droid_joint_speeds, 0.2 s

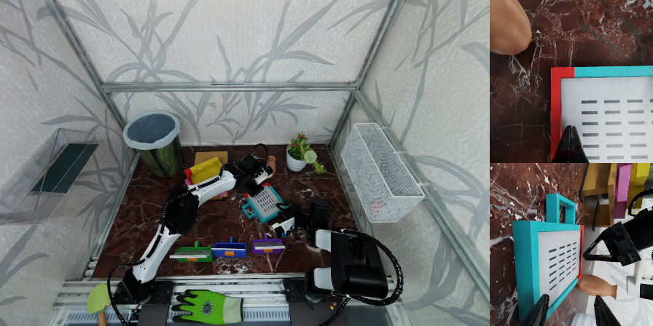R joints -6 79 15 27 -47 -111, 293 -212 83, 62 67 -41, 37 22 90, 42. L joints -44 142 121 -38 8 14, 417 -127 53, 26 -45 -86, -86 -50 0, 0. Camera -116 -58 893, 64 -1 -77, -1 -100 0

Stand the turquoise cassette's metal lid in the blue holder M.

[0.00, 0.00, 0.00, 0.00, 0.00, 0.00, 0.54, 0.00, 0.02, -0.06, 0.10, 0.00, 0.00, 1.00]
